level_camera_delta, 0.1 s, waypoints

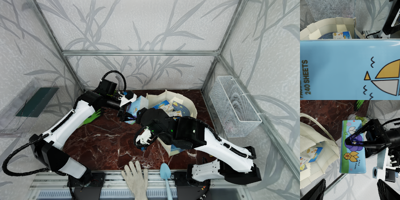R -14 475 308, -42 53 73, -76 -65 4, 82. L -70 545 388, 90 43 -7, -7 -2 -100, 91. Camera 881, 0 76 65, 100 0 0

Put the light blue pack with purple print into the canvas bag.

R497503501500500499501 L500500500500500500497
